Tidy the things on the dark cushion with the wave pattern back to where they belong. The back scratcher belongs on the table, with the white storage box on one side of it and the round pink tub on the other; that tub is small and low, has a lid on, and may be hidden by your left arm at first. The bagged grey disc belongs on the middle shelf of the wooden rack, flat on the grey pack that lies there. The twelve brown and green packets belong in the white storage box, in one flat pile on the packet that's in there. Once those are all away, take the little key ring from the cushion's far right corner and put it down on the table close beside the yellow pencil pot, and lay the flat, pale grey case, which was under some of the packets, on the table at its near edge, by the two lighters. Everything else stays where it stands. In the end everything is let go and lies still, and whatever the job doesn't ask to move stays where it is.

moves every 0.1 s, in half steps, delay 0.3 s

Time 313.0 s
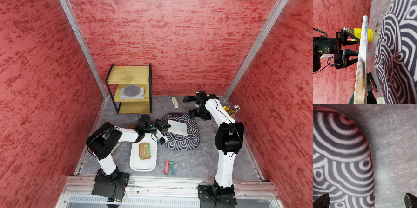C550 R575696376503599511600498494086 L523685356595522521480597490008

R536418457520500505500 L518514444506494505493
R538418454517498505500 L518510444507492504493
R534426453517498505500 L515510447507492504493
R514436469514496505500 L515514441506492505493
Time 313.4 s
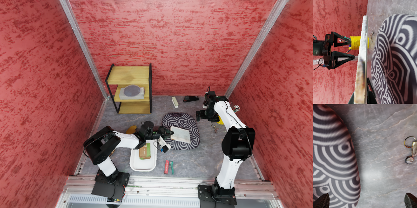C550 R584690369504599513600498491086 L526687345595525521476597492008

R493452481512496505500 L518516438506490505493
R481462491512494505500 L514514451504490504493
R478464494512494505500 L514518448503490505493
R478464494512496505500 L515518447503488505493
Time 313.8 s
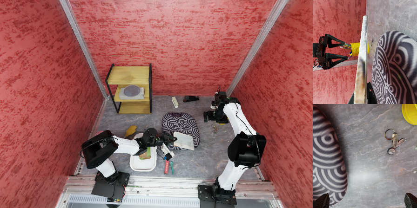C550 R592684364505599515599497488086 L531687334594526522474596496008

R480462495513496506500 L509518457502490504493
R480464495512496505500 L511520446503492505493
R486474498509496505500 L511522446503488505493
R490488499 L508520461503488505493
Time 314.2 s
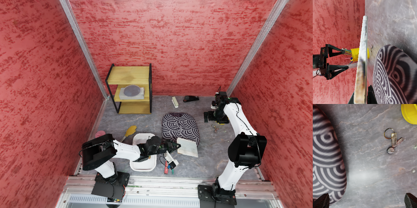C550 R592683363505599516599497489086 L535688323594527522472596499008

R496502502 L509530460502490507493
R499504501 L507540471502488510493
R500504500 L506538484500488508493
R501504501 L506550484501492511493
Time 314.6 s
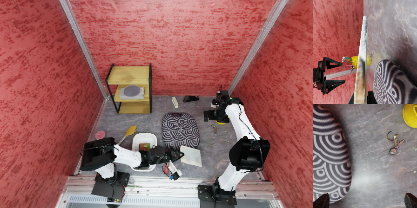C550 R590679363502598521600500491086 L538689312593529522470595502008

R501504501 L505552491499492510493
R501504501 L505552491499494510493
R501504501 L507540493499496507493
R501504501 L507530495
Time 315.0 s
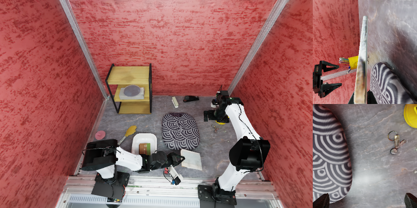C550 R590679363502598521600500491086 L538692308591532525466594502008

R501504501 L507526495500496503493
R501504501 L508530494
R501504501 L508528494500496503493
R501504501 L508526494
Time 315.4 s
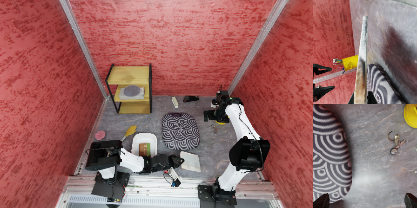C550 R590679363502598521600500491086 L538698307589537526462592502008

L510522495500496500493
L510520495
L510514498
L510506498
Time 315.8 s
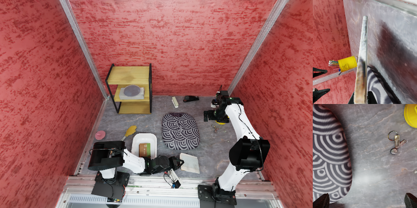C550 R590679363502598520600500491086 L538701305588540527458591502008

L510504498
L510502498
L508504500
L508504500
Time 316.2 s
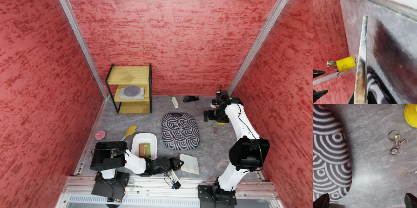C550 R590680363502598520600500491086 L538703305587541527457590502008

L508504500
L506500500
L504496501
hold
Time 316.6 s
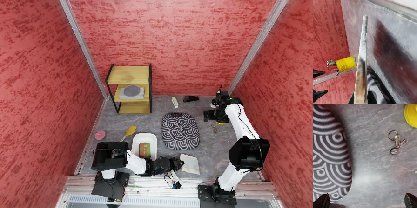C550 R590680363502598520600500491086 L539704305587540527458591501008

hold
hold
L497504500
L497504500
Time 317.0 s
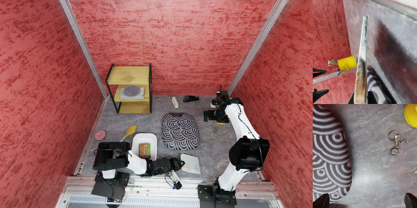C550 R590680363502598520600500491086 L539703305588538528460592501008

L497504500
hold
L497504500
L497504500
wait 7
L499510499499502504493
L500516500
L500520500
L501524499
L503520497500502503493
L503514497
L504504498
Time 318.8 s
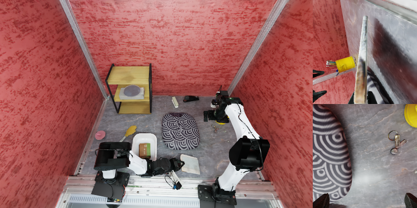C550 R590680363502598520600500491086 L539705305587540528458591501008

L506496500
L504492498
L504492498
L503492500
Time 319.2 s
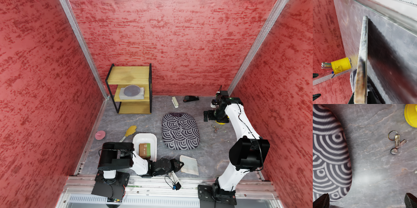C550 R590680363502598520600500491086 L539709305586543528455589501008

L503492500
L503494500
hold
hold
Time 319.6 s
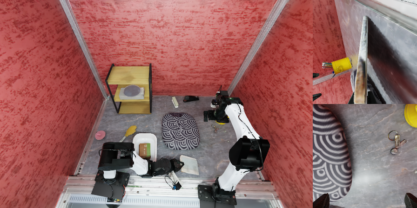C550 R590680363502598520600500491086 L539708305586542528456590501008

hold
hold
L499504499
L499504499
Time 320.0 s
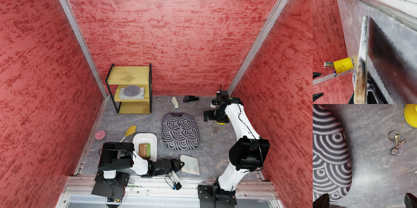C550 R590679363502598520600500491086 L540707305587540527458591501008

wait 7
L503494500500498500515
L506486500500498500515
L506490502492498512527
L507496507484498524515
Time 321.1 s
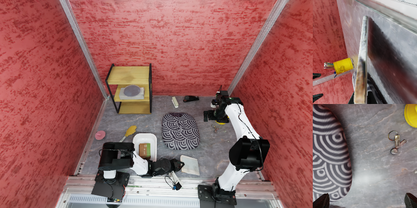C550 R590679363502598520600500491086 L540708305587541527457590501008

L509498508475496534522
L506504505470496540514
L492526506467496546508
L479548503465496552500
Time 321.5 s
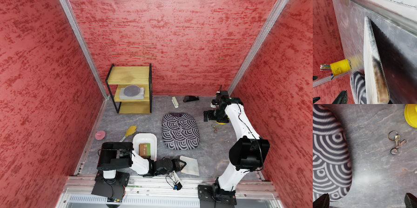C550 R590679363502598520600500491086 L541708305585546526453588499039

L470556500466496553500
L472556499468496551500
L463544496475498540500
L453534496482498529500
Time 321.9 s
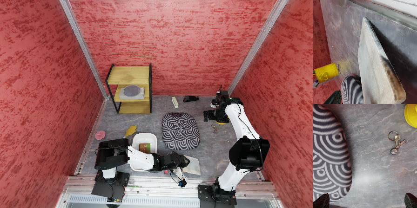C550 R590679363502598520600500491086 L544708306576561520440579487050

L447518493487500521500
L449502494492500515500
L454470494494498510500
L463444496495498506500
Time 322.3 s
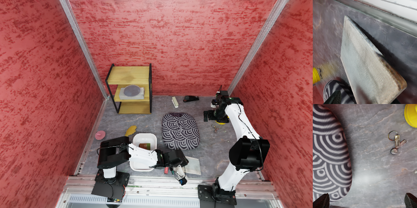C550 R590679363502598520600500491086 L542712307566573515429568480050

L464428498495498506500
L466422499495498509500
L467418500495498509500
L467416498495500509500
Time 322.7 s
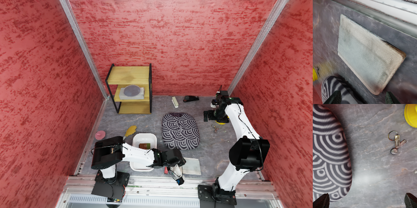C550 R590679363502598520600500491086 L537708306565575514428567479050

L462420498495500512500
L460422497496500513500
L463448496496500513500
L466474496496500513500
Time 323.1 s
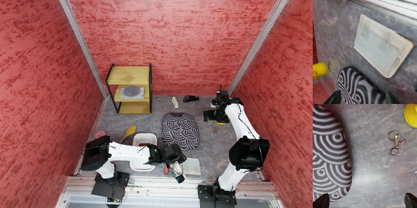C550 R590679363502598520600500491086 L536695307567573514430568479050

L467496498496500513500
L473502497496500513500
L477496498498500509500
L480494498496500507500
